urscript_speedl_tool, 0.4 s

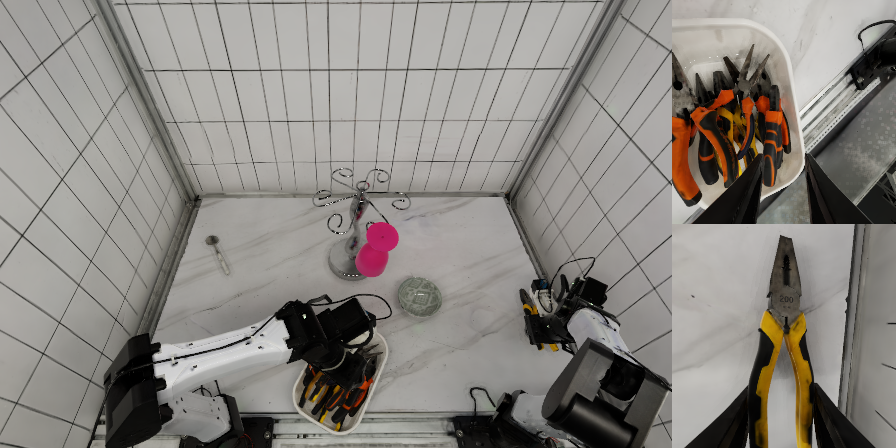R 512 839 353, 15 94 31, 99 -15 -1, 52. L 28 755 221, 37 92 -8, 71 -34 -61, 39. Camera 884, -1 76 65, 100 1 0

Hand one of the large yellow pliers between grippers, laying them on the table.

speedl(in_tool([-0.010, -0.003, 0.027, -0.01, 0.01, 0.00]), a=5) # right
rq_move(226) # right
speedl(in_tool([-0.013, 0.008, 0.004, 0.03, -0.04, 0.09]), a=5) # left
rq_move(145) # left
